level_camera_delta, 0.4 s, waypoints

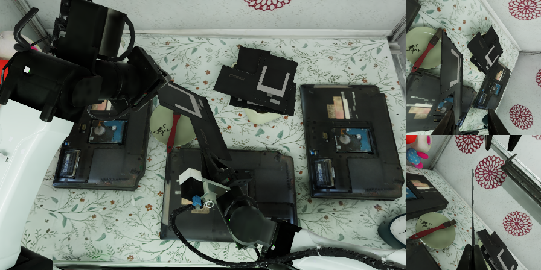R 9 601 209, -43 6 90, 67 -64 37, 2. L -83 489 313, 44 77 46, 69 -62 38, 35. Camera 821, 0 92 39, 100 0 0

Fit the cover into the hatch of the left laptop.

R500498500500499501498 L497502503504501498501
